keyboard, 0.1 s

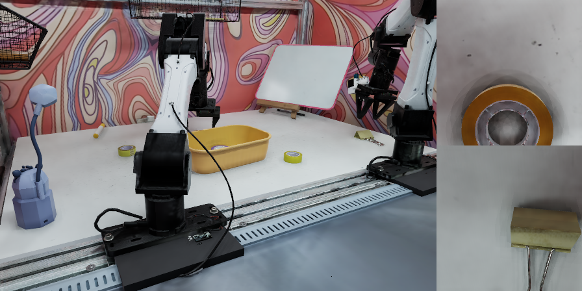R 463 237 985, -15 99 6, 94 12 33, 57. L -60 287 1039, 2 94 34, 100 0 -5, 80. Camera 320, 0 32 95, 100 0 0

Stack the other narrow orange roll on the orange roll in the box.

R> x1 L> f6 s1
